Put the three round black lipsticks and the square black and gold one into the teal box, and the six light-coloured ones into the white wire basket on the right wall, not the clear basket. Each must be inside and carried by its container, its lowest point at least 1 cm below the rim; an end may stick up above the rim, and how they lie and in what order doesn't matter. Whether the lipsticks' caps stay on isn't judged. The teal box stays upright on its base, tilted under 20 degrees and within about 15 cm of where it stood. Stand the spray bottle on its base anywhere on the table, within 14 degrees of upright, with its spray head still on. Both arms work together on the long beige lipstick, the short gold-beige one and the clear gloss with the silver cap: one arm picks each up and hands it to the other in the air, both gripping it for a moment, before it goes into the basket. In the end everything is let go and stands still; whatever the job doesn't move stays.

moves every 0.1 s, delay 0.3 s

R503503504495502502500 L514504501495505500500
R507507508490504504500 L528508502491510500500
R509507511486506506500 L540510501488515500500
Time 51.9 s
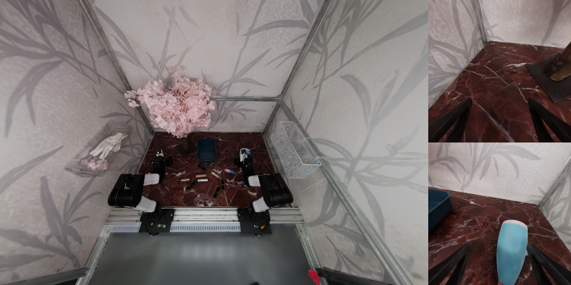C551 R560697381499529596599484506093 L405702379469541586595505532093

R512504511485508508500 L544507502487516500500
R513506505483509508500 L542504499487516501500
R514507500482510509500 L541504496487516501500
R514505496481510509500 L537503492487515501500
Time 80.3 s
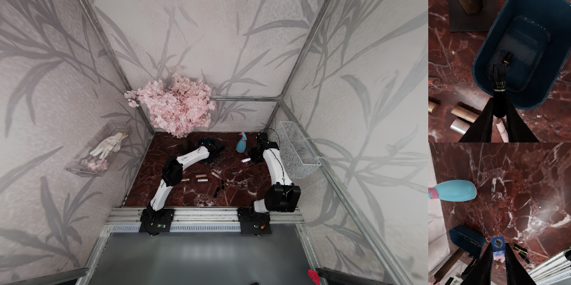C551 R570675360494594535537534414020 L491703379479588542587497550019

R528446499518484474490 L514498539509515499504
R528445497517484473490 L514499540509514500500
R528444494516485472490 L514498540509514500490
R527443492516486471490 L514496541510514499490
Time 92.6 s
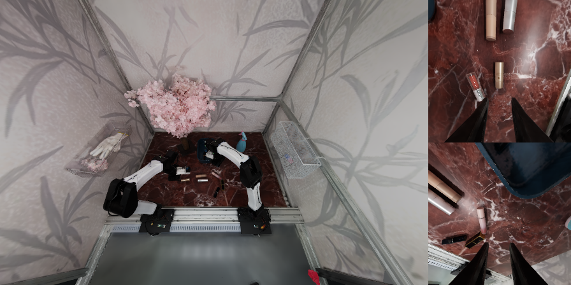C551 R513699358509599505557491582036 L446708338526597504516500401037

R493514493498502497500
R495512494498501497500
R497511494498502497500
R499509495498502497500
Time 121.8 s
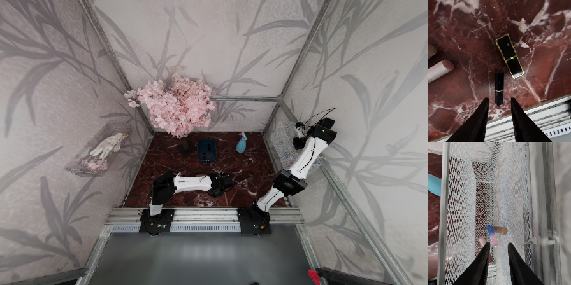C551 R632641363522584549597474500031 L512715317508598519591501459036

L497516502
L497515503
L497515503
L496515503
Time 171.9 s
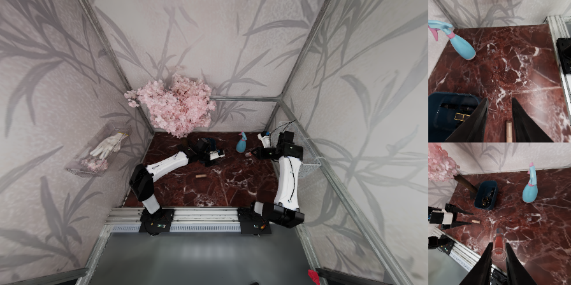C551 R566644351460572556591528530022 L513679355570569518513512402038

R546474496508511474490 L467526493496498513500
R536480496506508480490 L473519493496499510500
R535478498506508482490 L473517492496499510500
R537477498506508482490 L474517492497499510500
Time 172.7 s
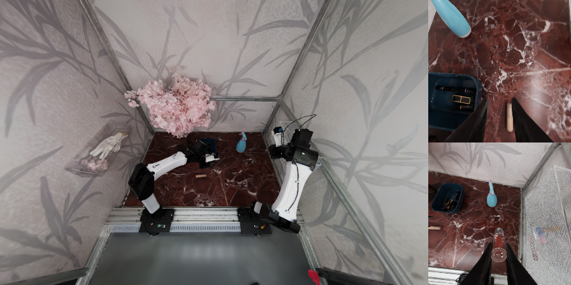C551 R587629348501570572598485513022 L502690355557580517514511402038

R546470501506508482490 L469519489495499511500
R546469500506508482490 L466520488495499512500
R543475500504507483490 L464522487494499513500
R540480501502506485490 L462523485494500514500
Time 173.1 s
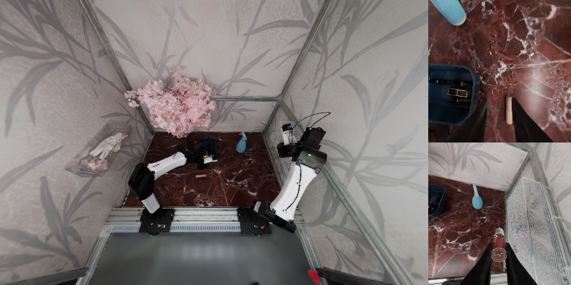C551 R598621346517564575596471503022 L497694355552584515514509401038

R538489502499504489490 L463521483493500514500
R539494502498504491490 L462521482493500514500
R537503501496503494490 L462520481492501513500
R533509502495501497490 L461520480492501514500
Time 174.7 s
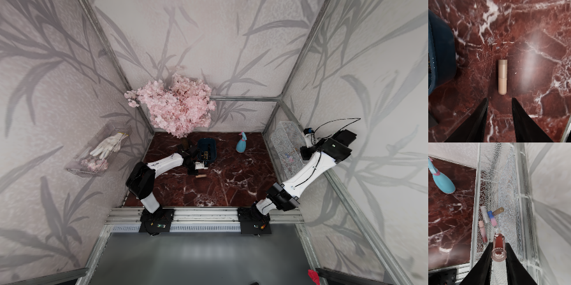C551 R629631343525576560595468501022 L475708348527596503512500401038

R510522500493502504490
R510517500494502503490
R509516500494502503490
R508516500494502502490
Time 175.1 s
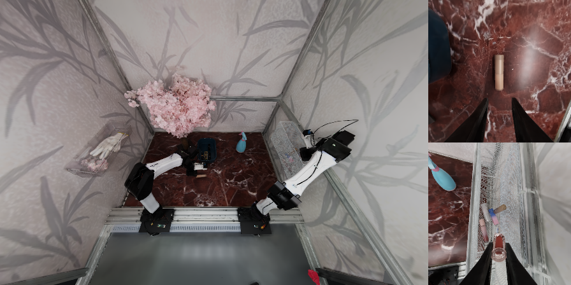C551 R630635343523579556596471501022 L474708347526597503512499401038

R507517500494502502490
R507518501494502503490
R507515501495502502490
R507512501496502502490
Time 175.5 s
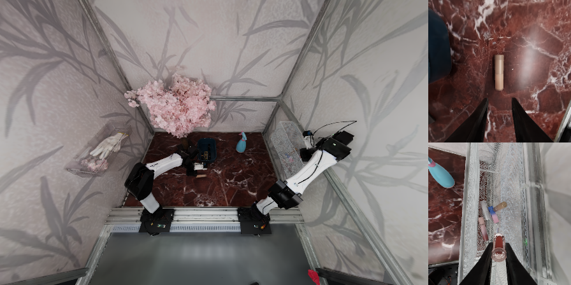C551 R630637343523582553596472501022 L474708347526597503512499401038

R506510501497502502490
R506510501497502502490
R505509502497502502490
R505509502497502502490
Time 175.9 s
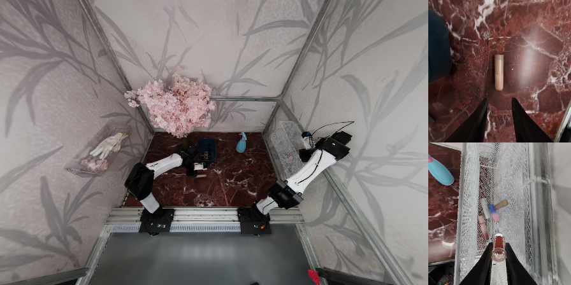C551 R631639343523583552596473501022 L474708347526597502512499401038

R505508501498501502490
R503505500
R501502499
hold
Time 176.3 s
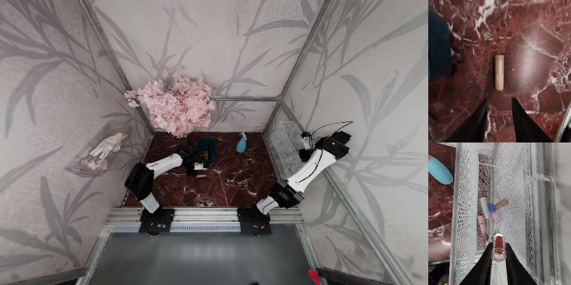C551 R632641343522584550597474501022 L474708347526597503512500401038

hold
hold
R500499500500500499514 L501509501
R500499500500500499514 L502517501
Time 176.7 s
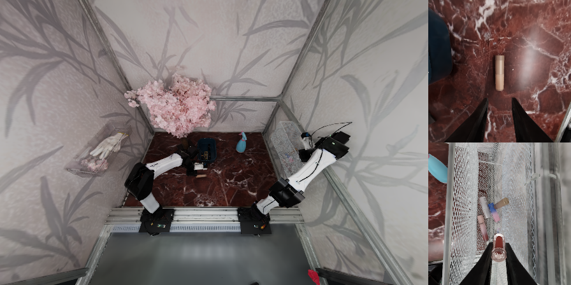C551 R632641343521585549597475501022 L474708347526597503512500401038

R501499500500500499511 L503525501
L504527502
L505523503
L505521503
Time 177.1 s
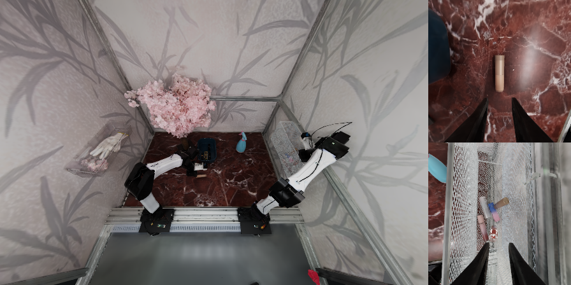C551 R632641343521585549597475501034 L474711347526596503512500401038

L505518502
L504518500499501501500
L504518499
L503517500
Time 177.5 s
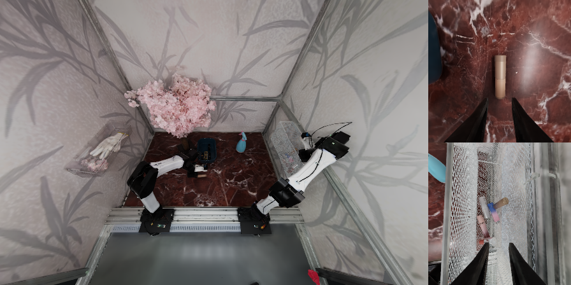C551 R632641343522585549597475501034 L475716347527596504512501401038

L503517499
L502517498
L502516498
L502513498
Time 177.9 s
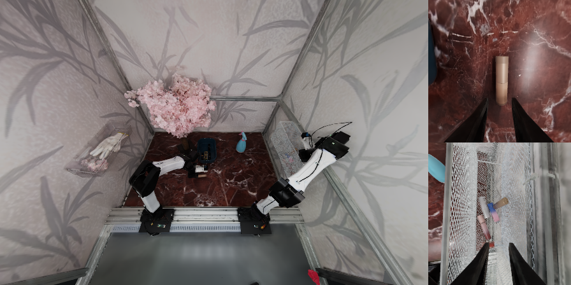C551 R632641343522584549597474501034 L475719348527596504512501401038

L502510498
L502508498
L501508497
L500507497
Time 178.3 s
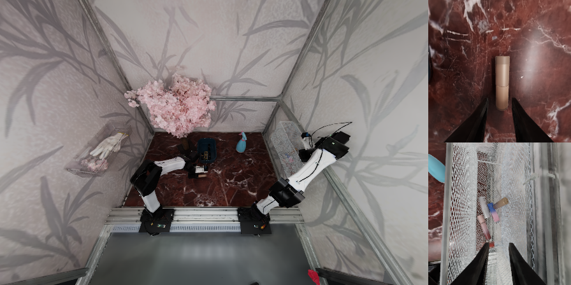C551 R632641343522584549597474501034 L475721348527596504512501401038

L500504499
hold
hold
hold
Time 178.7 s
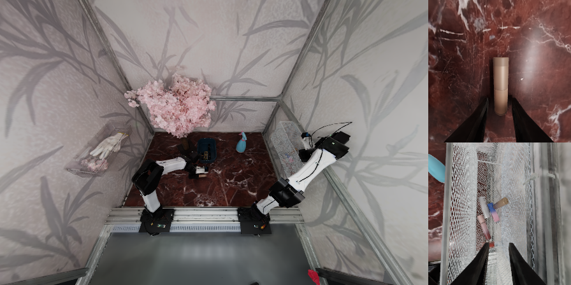C551 R632641343522584549597474501034 L475723347526597503511500401038

hold
L500500500500500500473
L500500500500500500473
L500500500500500500486
L500500500500500500493
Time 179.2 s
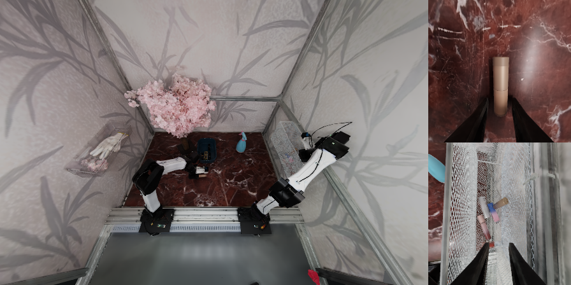C551 R632641343522584549597474501034 L475723347526597502511500401026

L500500500500500500493
L500500500500500500493
R496484500505499497500
R493469500511497494500
R490460500514496493500
R481455504514496491500
R475456508511497491500
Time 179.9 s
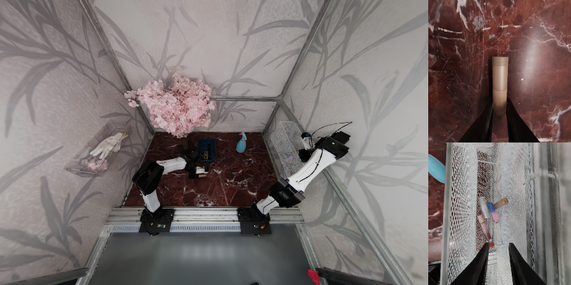C551 R632640343523583550596473501034 L475723347526597503511500401019

R472461511509498491500
R472475512506499497500 L503485501500500499490
R475489508503501502500 L506471503501500498490
R477497508502501506500 L510456505
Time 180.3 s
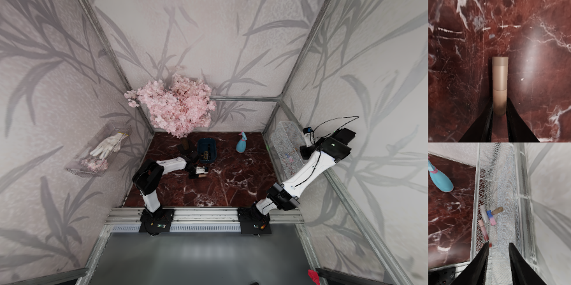C551 R625626345529573562592462502034 L475723347526597503511500401019

R484501505501502506500 L510458506502500496490
R481506504501501509500 L518457508504501493490
R477511505500499512500 L525461507503501492490
R475514505500498513500 L528464508503501491490
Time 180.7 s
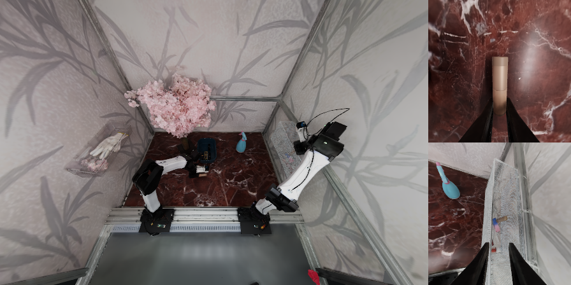C551 R618623349527572565593463503034 L478717349526597502511500401019

R473518507500496516500 L535465509503502489490
R471521507499495518500 L535470509502502488490
R469520508500495520500 L535474507501502488490
R467519507500494520500 L534476508501502489490
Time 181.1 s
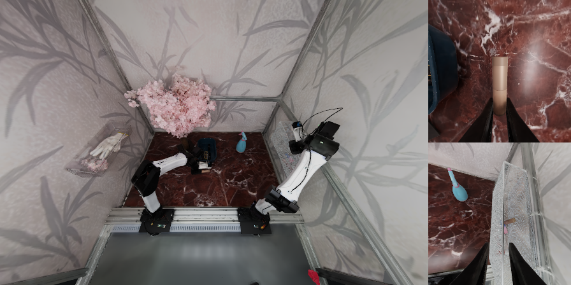C551 R612626350519574564596471505034 L485708351531595507510504401019

R467518505499495520500 L533477506501502489490
R467517504499495520500 L534476507501502488490
R466516503499495520500 L534475507502502488490
R466517502499495521500 L535474508502502487490
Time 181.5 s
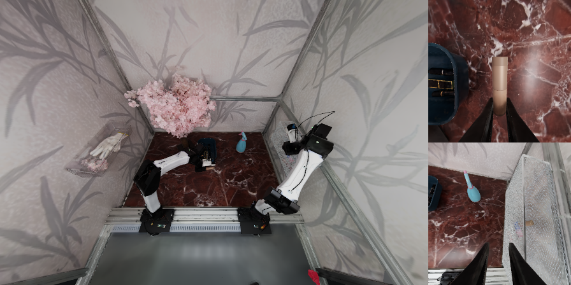C551 R604633352504577564599487510034 L493703354538592507509504400019

R465516501498495521500 L535474507502502487490
R465515500498496522500 L535473507502503487490
R465513499497496522500 L535472506502503487490
R464513498497496522500 L536471506503503487490
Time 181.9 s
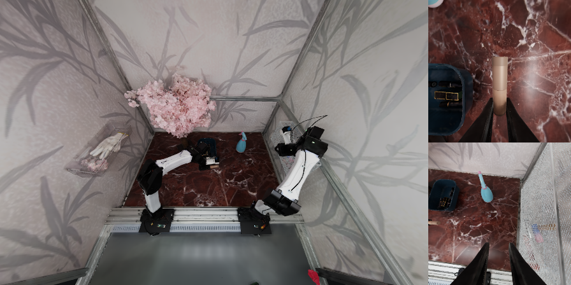C551 R596638352488578562599503514034 L501699355545589508508505400019

R464512497497496522512 L536470505503503487490
R463512496496496523512 L537470504502504487490
R464511495496497523506 L539468503502504486490
R463510494495497524500 L540466502502504485490
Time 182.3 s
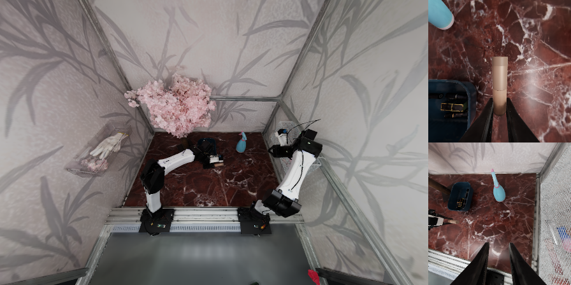C551 R588644352473576558596521518040 L510694356552585508506506400019

R463509493495497524500 L542463500502505484490
R464507492495497524500 L545460499502506483490
R472503494496498519500 L535466500502505485490
R474502493495498518500 L535466498502505485490
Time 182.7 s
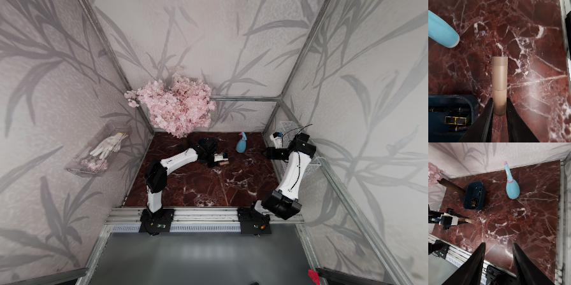C551 R579648351457573554590539519046 L519688356560580507503506400019

R473502493495498518500 L536464496501505485490
R474504492495498518500 L536463497502505485490
R473504492494499518500 L538459495502506484490
R474503494495499517500 L538458491502507484490
